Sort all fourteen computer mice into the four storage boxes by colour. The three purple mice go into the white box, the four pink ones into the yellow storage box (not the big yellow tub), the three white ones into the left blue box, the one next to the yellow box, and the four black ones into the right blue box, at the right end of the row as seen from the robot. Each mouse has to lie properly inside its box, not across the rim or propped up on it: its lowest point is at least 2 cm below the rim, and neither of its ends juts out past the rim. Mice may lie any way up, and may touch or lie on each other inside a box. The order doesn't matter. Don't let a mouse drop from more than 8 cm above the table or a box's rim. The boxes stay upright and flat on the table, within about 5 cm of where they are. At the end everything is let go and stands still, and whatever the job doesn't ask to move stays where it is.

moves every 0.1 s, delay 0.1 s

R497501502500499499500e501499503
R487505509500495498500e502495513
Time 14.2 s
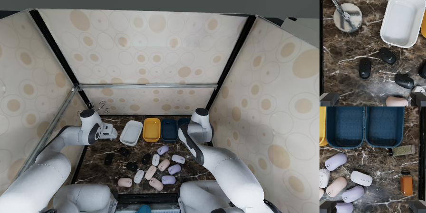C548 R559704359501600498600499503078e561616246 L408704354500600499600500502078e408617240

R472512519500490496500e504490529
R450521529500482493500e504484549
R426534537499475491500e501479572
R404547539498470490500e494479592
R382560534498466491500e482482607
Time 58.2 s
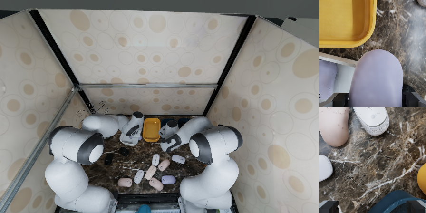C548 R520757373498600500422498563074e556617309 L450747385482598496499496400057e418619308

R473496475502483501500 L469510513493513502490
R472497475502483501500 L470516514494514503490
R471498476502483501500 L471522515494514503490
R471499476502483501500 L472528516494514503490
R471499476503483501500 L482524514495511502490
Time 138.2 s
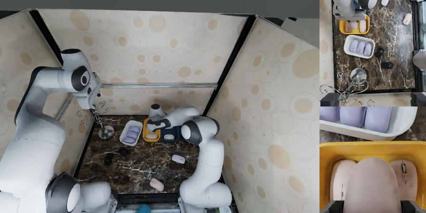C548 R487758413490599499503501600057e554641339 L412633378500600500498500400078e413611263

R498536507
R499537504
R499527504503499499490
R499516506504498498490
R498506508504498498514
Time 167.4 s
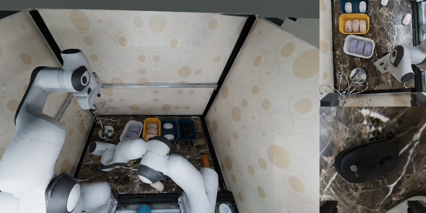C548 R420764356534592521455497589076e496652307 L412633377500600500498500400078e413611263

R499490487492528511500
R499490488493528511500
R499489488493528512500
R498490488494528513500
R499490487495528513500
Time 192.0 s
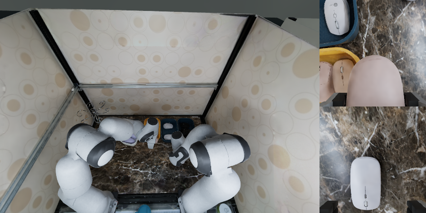C548 R543762349518598492533502594075e554614298 L489749380497600504489504401057e430624311

R497496491 L506513547495497497490
R499495495 L505513547495497497490
R499495496 L506513535495498497490
R499495496 L506514533495498497490
R500495495 L507515529495499497490
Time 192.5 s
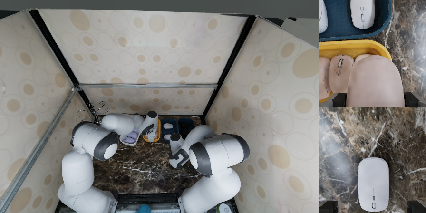C548 R542762348519598493533501594075e554613297 L488749393497600504494503400057e431628317

R500496496 L506515529496499497490
R500497497 L506514524496500497490
L506516521496500497490
L506516519495500497490
R502501501 L505516518495500497490
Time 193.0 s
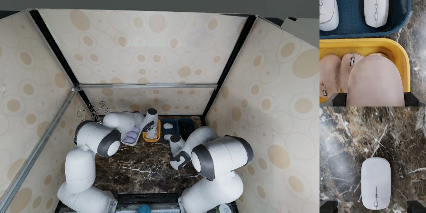C548 R542760346519598494532500595075e556613295 L488750400497600504497504400057e432631321

R502502501 L505516518496500497490
R502502501 L505516518496500497490
R501502501 L505516517496500497490
L505516517496500497490
L505516514496500497490
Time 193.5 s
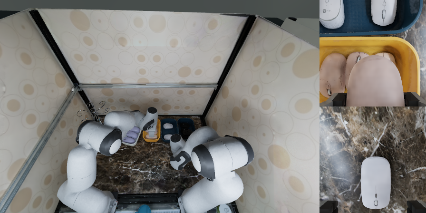C548 R542760346519598494532500595075e556613295 L487751403497600504498503400057e432633323

L505515511496501497490
L506514509496501497490
L506513508496501497490
L506512507496501497490
L505512507496501497490
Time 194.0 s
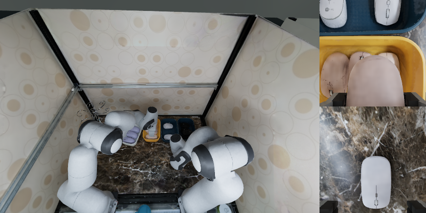C548 R542760346519598494532500595075e556613295 L487752404497600503499503400057e433634325

L505511507496501497490
L503509506497501498490
L502505503
L502501501
L502497498
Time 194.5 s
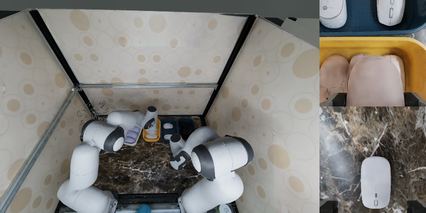C548 R542760346519598494532500595075e556613295 L488756407499600500498500400057e433637327

L501496497
L500496497
L499496497
L498497497
L498497498
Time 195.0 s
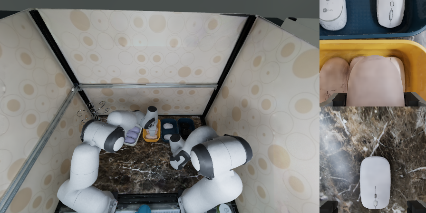C548 R542761347520598493532500595075e555613296 L489756407500600499498499400057e434637327

L498497498
L498497498
L498497497
L498498497
L498499497
L499500497
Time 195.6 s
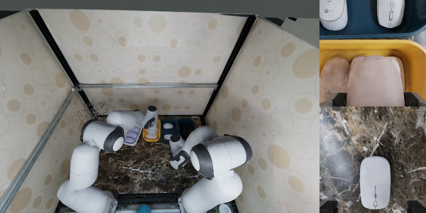C548 R542761347520598493532500595075e555613296 L489755407500600500498500400057e433637327

L499501498
hold
hold
hold
hold
